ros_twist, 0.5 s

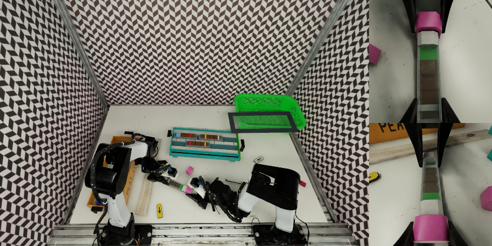R 174 47 21, 38 81 -46, 90 -43 0, 35. L 220 150 32, -26 -57 -78, -91 42 0, 27. Camera -129 80 883, 63 -1 -77, -1 -100 1

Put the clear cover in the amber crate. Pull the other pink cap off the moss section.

right_twist: {linear: {x: 0.000, y: 0.000, z: 0.002}, angular: {x: 0.01, y: 0.00, z: 0.00}}
right_gripper: {position: 0.023}
left_twist: {linear: {x: 0.000, y: 0.000, z: 0.001}, angular: {x: 0.01, y: 0.00, z: -0.01}}
left_gripper: {position: 0.014}
